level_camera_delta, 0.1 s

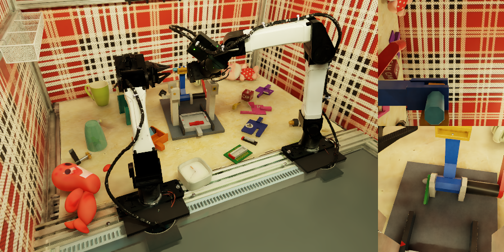R 31 406 913, -33 58 75, 91 -1 41, 65. L -97 462 1085, 88 -1 47, 0 -100 -3, 29. Camera 640, 0 58 82, 100 0 0

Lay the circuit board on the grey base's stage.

R520511474498498498507 L500503501499500500501
